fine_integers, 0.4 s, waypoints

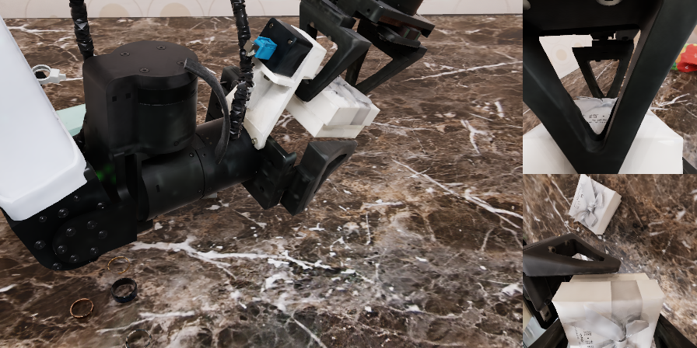R 279 -56 142, -15 45 -88, 62 -65 -44, 75. L 269 -39 109, 63 -76 -14, -77 -60 -22, 84. Camera -146 9 397, 76 0 -65, 0 -100 -1
27888,-5603,14194,-24808,-9266,-297,7461,26869,-3901,10918,17859,-10979,17243,8434

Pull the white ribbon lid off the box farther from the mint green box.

27888,-5603,14193,-24808,-9266,-297,7112,27239,-4122,11122,17718,-10909,17407,8412
